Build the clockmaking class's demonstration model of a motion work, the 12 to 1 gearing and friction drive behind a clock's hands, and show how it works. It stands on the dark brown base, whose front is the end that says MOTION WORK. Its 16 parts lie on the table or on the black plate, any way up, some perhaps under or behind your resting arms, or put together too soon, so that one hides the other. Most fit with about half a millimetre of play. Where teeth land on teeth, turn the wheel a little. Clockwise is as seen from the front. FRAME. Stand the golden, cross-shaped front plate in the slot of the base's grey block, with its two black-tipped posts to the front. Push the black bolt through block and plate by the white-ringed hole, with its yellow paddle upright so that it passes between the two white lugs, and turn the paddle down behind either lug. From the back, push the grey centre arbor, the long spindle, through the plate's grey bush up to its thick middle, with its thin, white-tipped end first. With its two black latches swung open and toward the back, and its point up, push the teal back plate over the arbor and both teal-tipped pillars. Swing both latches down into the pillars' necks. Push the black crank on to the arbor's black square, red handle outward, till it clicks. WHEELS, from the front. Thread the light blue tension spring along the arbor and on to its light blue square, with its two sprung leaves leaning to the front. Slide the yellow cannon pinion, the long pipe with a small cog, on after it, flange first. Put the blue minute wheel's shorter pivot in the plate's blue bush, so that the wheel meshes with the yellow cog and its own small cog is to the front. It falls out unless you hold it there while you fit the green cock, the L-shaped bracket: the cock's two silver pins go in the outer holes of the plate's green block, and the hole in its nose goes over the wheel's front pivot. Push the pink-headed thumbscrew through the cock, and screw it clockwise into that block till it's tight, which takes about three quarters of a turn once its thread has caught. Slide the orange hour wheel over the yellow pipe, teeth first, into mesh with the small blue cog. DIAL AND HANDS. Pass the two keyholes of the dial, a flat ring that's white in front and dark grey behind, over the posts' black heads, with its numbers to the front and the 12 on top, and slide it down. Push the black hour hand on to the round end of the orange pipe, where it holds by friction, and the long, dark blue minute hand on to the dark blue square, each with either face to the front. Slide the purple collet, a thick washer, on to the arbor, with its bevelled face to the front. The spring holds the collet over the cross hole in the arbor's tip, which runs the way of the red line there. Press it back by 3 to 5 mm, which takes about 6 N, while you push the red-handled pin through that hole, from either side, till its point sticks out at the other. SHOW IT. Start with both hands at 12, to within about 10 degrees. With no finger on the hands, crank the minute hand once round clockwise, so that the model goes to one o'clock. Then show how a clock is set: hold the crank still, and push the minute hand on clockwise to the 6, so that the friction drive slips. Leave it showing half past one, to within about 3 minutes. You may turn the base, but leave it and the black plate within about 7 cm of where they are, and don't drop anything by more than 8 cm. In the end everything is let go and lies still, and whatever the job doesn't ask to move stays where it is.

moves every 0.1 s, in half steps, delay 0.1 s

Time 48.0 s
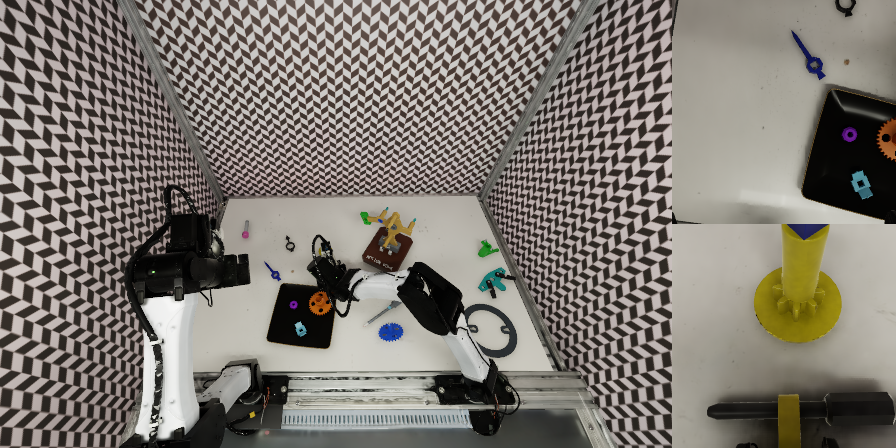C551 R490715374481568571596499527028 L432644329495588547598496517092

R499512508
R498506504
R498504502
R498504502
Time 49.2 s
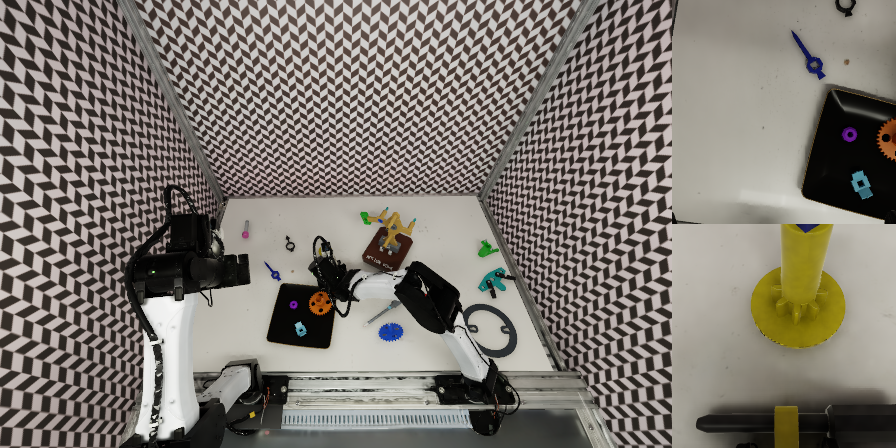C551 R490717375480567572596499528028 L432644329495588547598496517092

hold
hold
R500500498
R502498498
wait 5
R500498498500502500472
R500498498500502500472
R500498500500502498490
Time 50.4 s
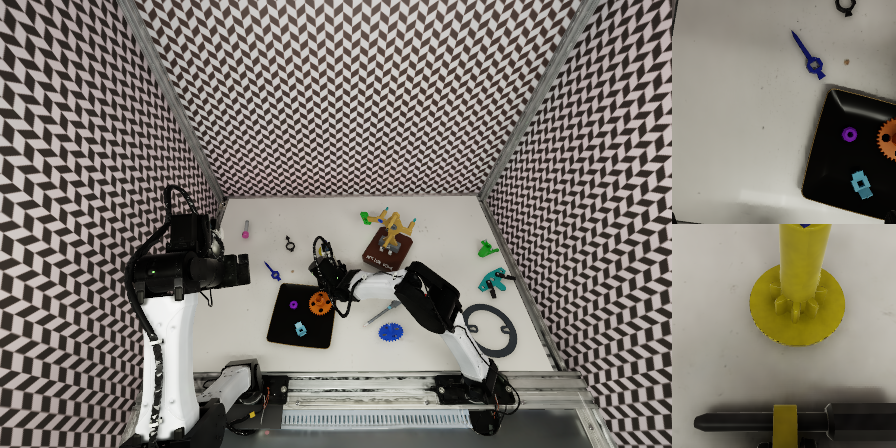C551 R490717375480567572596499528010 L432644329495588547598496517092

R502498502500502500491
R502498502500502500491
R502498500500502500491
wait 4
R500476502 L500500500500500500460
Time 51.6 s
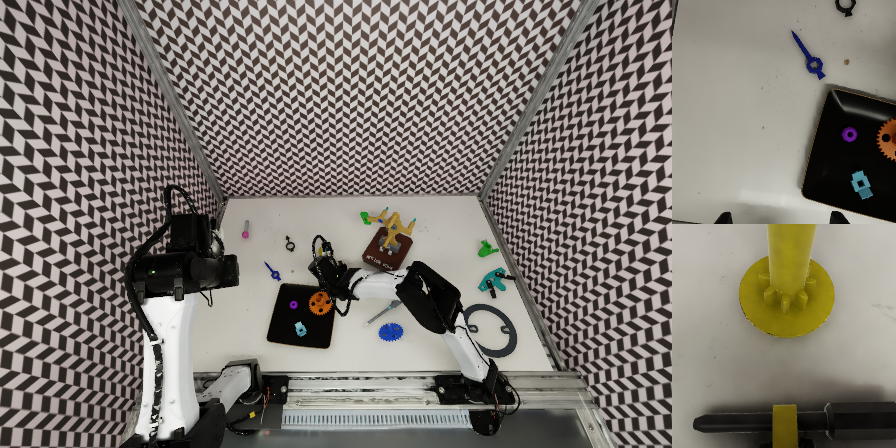C551 R493715374485571569596493528009 L432644329495588547598496517033

R514420469512470465491
R515438461513466459491
R521458454511464455491
R527466454509464453491
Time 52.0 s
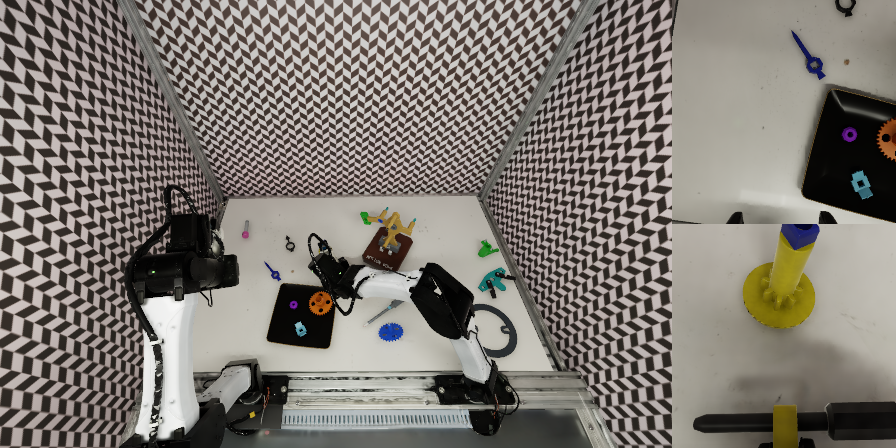C551 R496707369488571569588476540009 L432644329495588547598496517033

R527462458509464453491
R525456462511464455491
R525452462511462455491
R527456462511462455491
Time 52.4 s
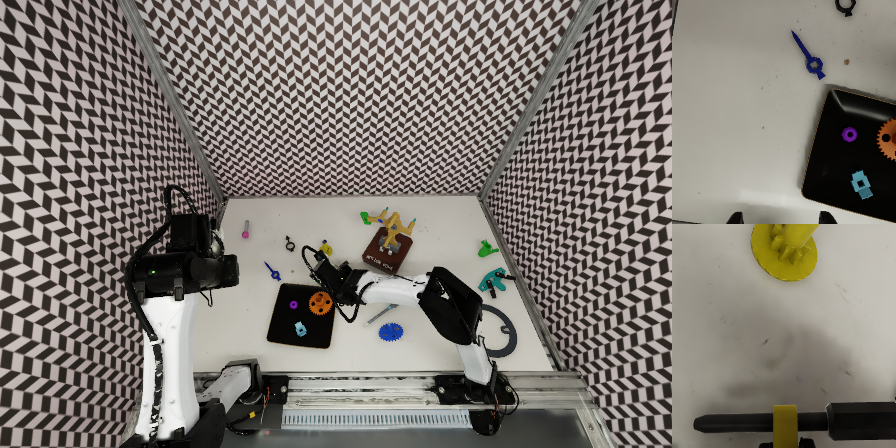C551 R500706364493573568575459552009 L432644329495588547598496517033

R527458462511462455491
R529460462509462455491
R530460464509462455491
R530460466509464455491 L520508521500514496500
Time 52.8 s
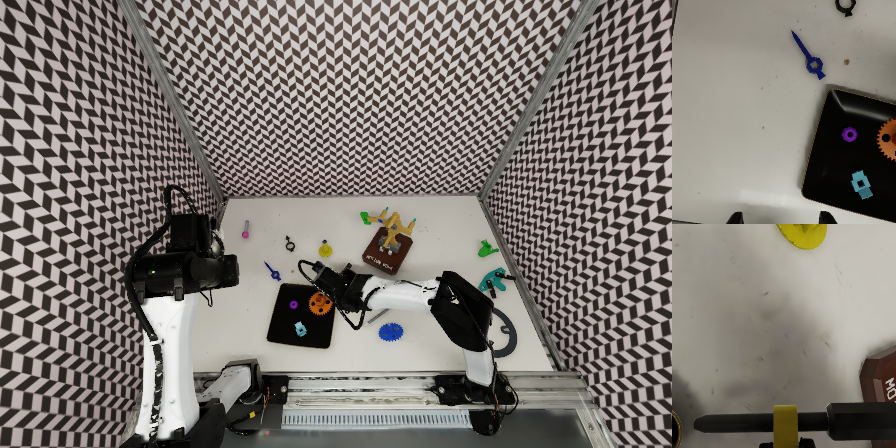C551 R505703358498573568554443563009 L432644329495588547598496517033

R530460468509464457491 L541516541497528490500
R522466474508472467491 L541516545497528490500
R522468474506472468491 L554522552497536486500
R524468474506470466491 L562524558499540484500
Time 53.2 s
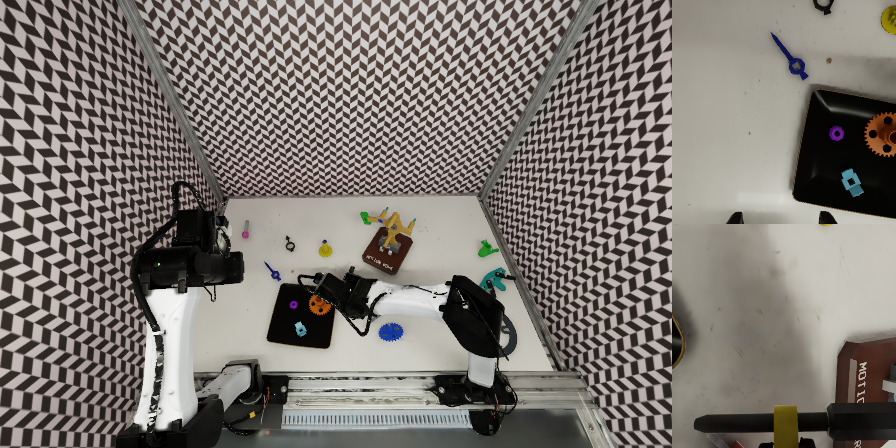C551 R510700354502573569530434569010 L437647334504589545599493507033

R520470477506474472491 L555520546501536486500
R522468476506472470491 L561518546503538486500
R524466476506472468491 L570520547503540484500
R521470478506474472491 L561518542501536486500
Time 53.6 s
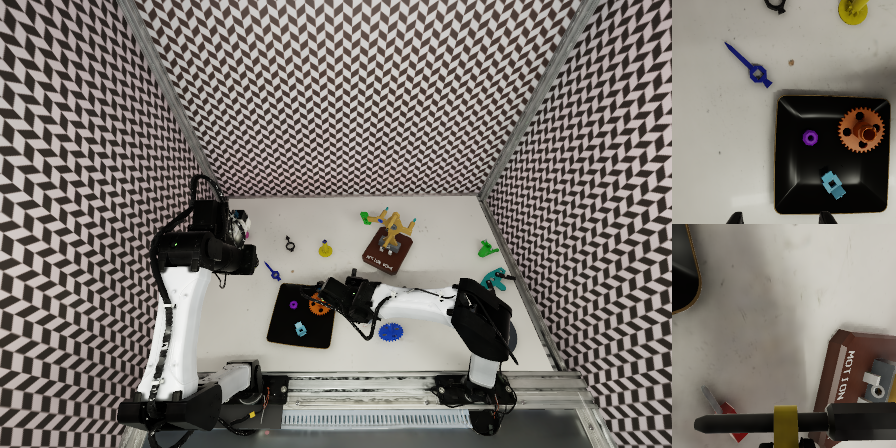C551 R514698351505572569511431571010 L445650340518589542598486489033

R522470476506472470491 L567522541501536484500
R526470474504470466491 L573524541503540482500
R523472478504476472491 L564520532503536484500
R525472478504474470491 L570522531503538482500
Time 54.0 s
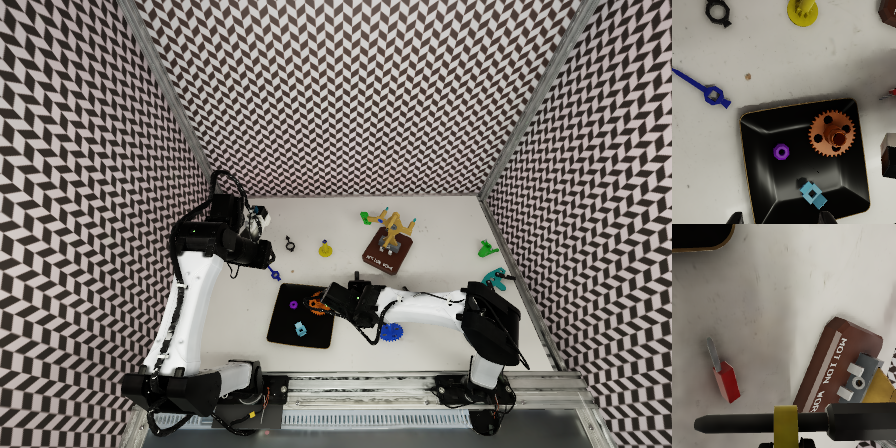C551 R517696347508571570492431572010 L454654346531588536594478472033

R528472476504472466491 L576522531503540480500
R527476478504474470491 L570520525503536482500
R527474478504472468491 L574524523501538480500
R529472478504470466491 L580524520500540478500
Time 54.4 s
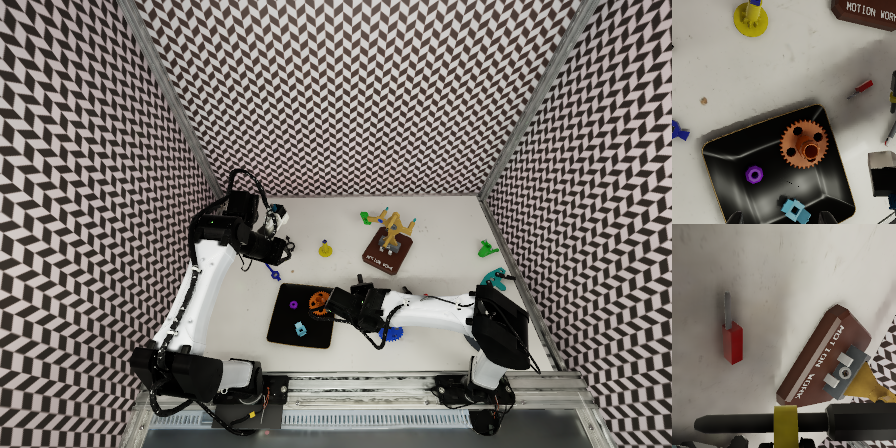C551 R520694345511570570475433570010 L463658350543585530586472458033

R525476482504474470491 L569520515501536480500
R527474480504474468491 L575524513500538478500
R531474480503472464491 L581524510502540476500
R527478480504476468491 L573520507502534478500
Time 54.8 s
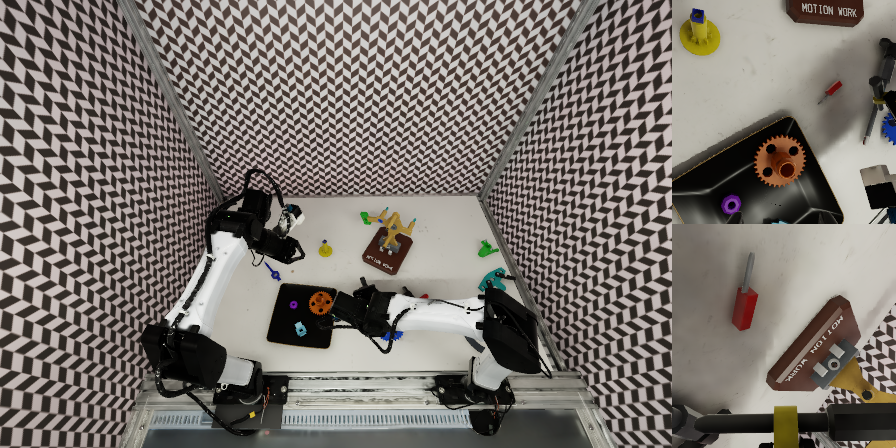C551 R524693342513569572458439567010 L473661353554581521575464444033

R531476480504474466491 L579524504502538476500
R533476480503472462491 L582524500502540474500
R529478482502474468491 L570520499500534478500
R531478482501472464491 L576524495500536476500
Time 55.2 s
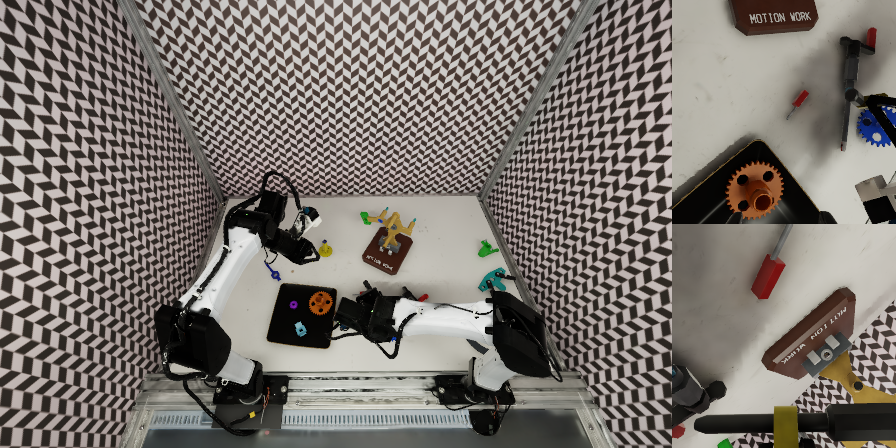C551 R528691339515567573442446561010 L484666353564576510561458432033

R533478482501470462491 L580524490500538472500
R529480484502476468491 L567520489500534476500
R531480484501474464491 L573524483498536472500
R533478484501472460491 L577522481500538470500
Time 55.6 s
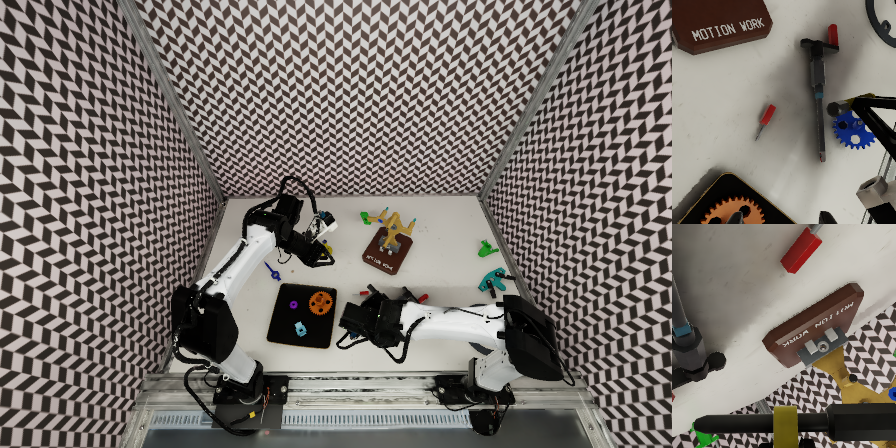C551 R531689337517565574429455555010 L494670353572570500546453425033

R531482484502474466491 L565518481500532474500
R533480484501472462491 L570522475498536470500
R535478483501472458491 L572524471498538468500
R529480486501476464491 L560520474498532472500
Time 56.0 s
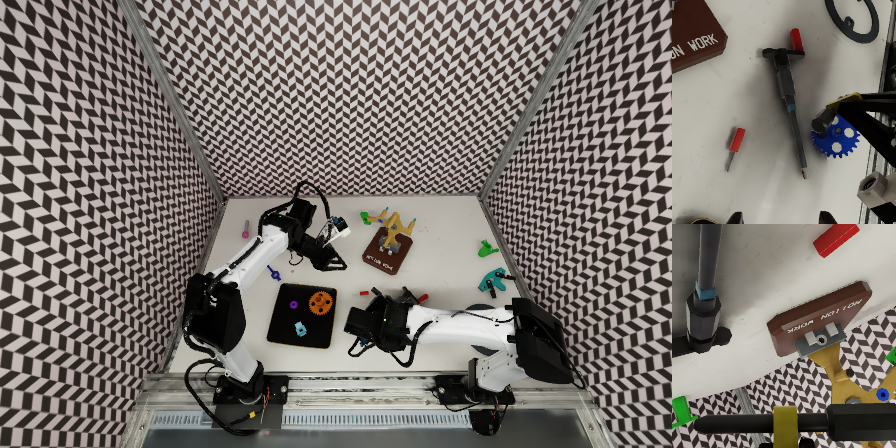C551 R535688335518563576418468547010 L503674351578562488528449419033

R533482486501474462491 L564524463496534470500
R539482483501472458491 L567522459495536464500
R533482486501476464491 L556516466496530468500
R531482488501476462491 L555520462494530468500
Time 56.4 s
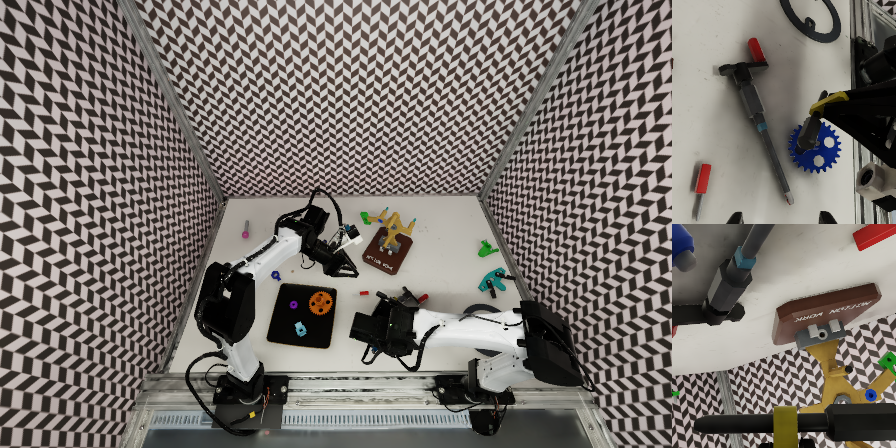C551 R538687333520561577409481538010 L513679346581552474508445417033

R529482490501476464491 L549516462496528470500
R531484490501476464491 L549514460496528470500
R527484490502480470491 L540514465494522474500
R524486492502482472491 L534510470494516478500
